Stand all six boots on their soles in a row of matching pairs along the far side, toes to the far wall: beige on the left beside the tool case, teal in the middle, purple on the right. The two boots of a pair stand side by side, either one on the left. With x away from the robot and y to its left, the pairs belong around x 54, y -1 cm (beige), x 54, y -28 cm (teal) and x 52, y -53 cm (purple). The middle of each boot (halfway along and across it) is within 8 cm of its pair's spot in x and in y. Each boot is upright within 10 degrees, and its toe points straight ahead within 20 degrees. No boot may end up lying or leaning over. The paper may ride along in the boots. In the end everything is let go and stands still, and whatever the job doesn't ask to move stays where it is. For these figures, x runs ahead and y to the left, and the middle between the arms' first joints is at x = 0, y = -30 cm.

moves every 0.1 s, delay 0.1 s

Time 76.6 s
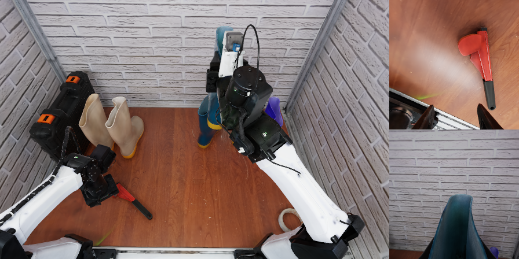C552 R516581374493488599600495506039 L422699323497600502582501557051

R456500511502496501490
R463500509502496500490
R463505509502496500490
R464509510501497500490
R459512511502497500490
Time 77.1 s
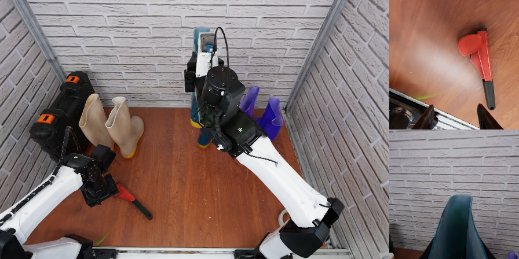C552 R503583377489487599599497510039 L422699323497600502582501557051

R464512510501497499490
R465518511500496498490
R468523511500497498490
R466529511500497499490
R468528510500497498490
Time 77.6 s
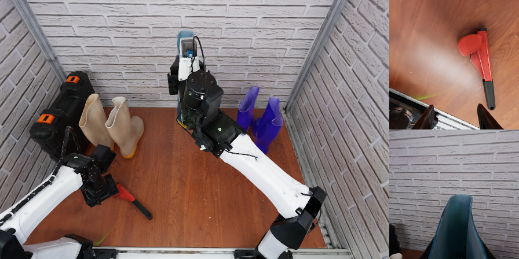C552 R492588379486485598599498513039 L422699323497600502582501557051

R466537512499497497490
R468542512498497497490
R468546512498498497490
R473537510499498497490
R474538510499498498490
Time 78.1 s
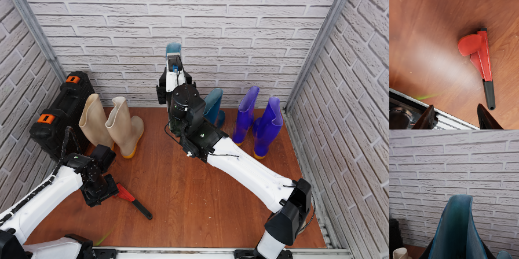C552 R483600382484487598599497516039 L422699323497600502582501557051

R475540509
R475544509499498499490
R477538508
R477541508498498498490
R478543508
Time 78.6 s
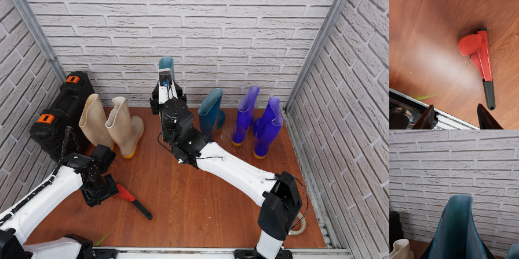C552 R476614385483489598598495517039 L422699323497600502582501557051

R478547508
R480540507
R480543507498498498490
R481544506498498498490
R481547506
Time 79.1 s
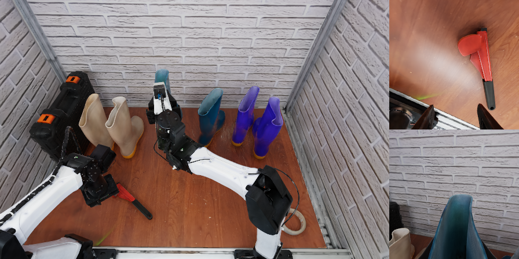C552 R472627387483489598598495517039 L422699323497600502582501557051

R482541506
R481545506497498499490
R481547505497498499490
R482547505
R483550505
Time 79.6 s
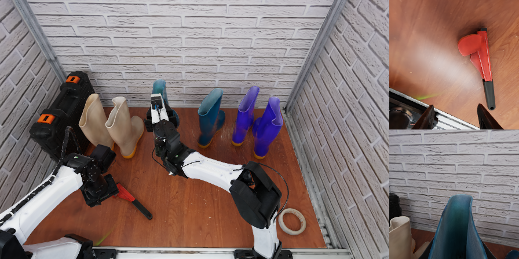C552 R468640389482490598598495518039 L422699323497600502582501557051

R485549504498499498490
R488541503
R492533501
R494527500
R495521499
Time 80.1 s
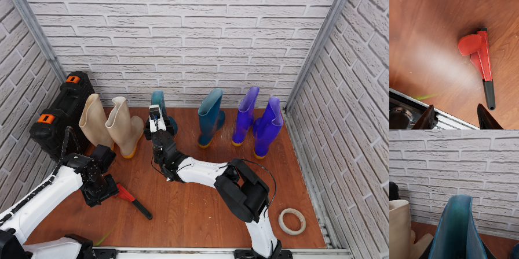C552 R465654390482491598598494518039 L422699323497600502582501557051

R494522500
R493525500
R493527500497499498490
R493529500497499497490
R493529500497499497490
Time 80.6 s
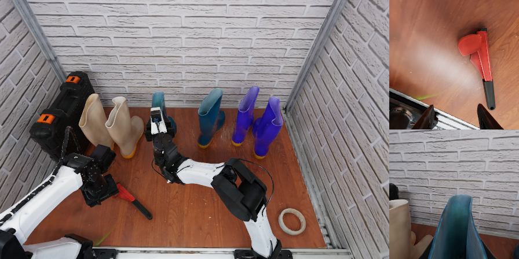C552 R465655390482490598598496518039 L422699323497600502582501557051

R493527500497499497490
R493526500497499497490
R493525500497499497490
R494523500498498497490
R494522499498498497490
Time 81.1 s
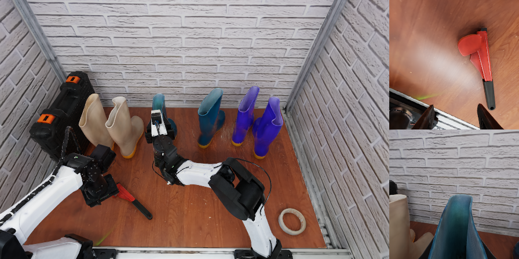C552 R465658390482490598598496517039 L422699323497600502582501557051

R494521500497498497490
R493520500497498497490
R492519500497498497490
R492519500497498497490
R493518500497498497490
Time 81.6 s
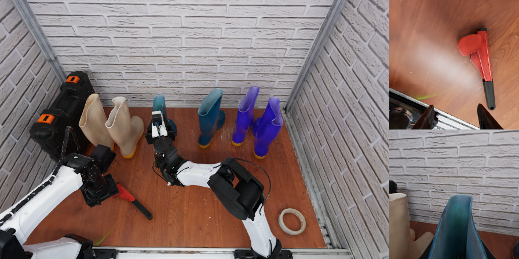C552 R465660390482490598598496517039 L422699323497600502582501557051

R494513500498499497490
R495511500498499497490
R495510500498499497490
R496510500498499497490
R496510500498499497490
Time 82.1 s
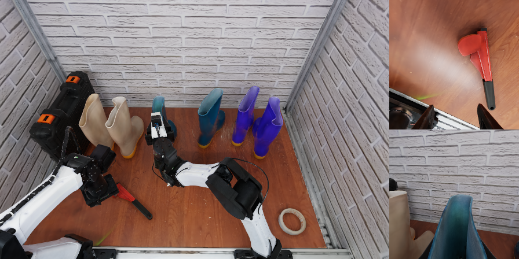C552 R465661390482490598598496517039 L422699323497600502582501557051

R496510500497499498490
R497510501497499498490
R497509501497499498490
R497509501497499498490
R497509501497499498490
R497509501498499498490
R497509500498499498490
R498509500498499498490
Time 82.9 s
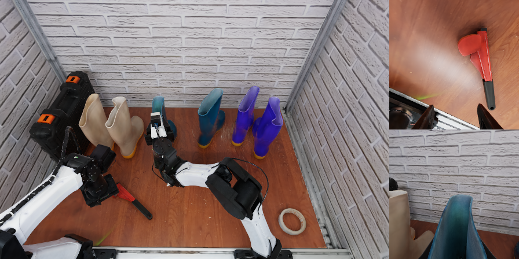C552 R464661390482490598598495518039 L422699323497600502582501557051

R498508500
R498508500
R498508500
R498508500
R498508500
R498508500
R498508500
R498507500
R498507500
R498507500
R498507500
R499507500
R499507500
R499507500
R499506500
R499505500
R499505500
R499505500
R499505500
R499505500
R500505500499500499536
R500505500499500499536
R501504500499501499531
R513493505502506499500
R521484509504508501500
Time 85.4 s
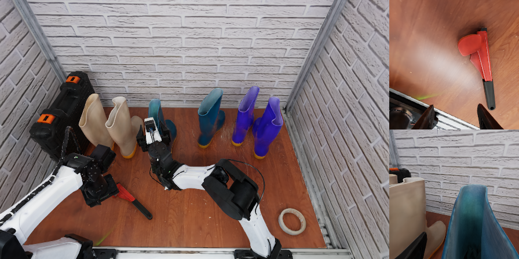C552 R458668387473496596596494527073 L422699323497600502582501557051

R519477507505508502500
R517477506505507503500
R517462492505506503500
R517448477505505503500
R518437469505505504513
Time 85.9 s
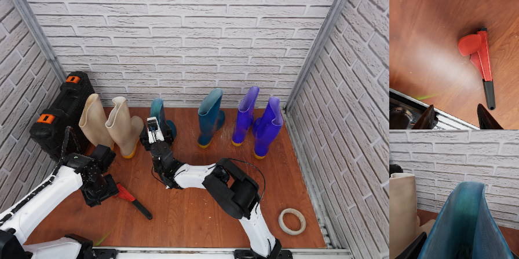C552 R462668388478497597597491522073 L422699323497600502582501557051

R516428465505504506513
R519436470505507505507
R523453477503509502500
R531469489502514500500
R537477496502516499500
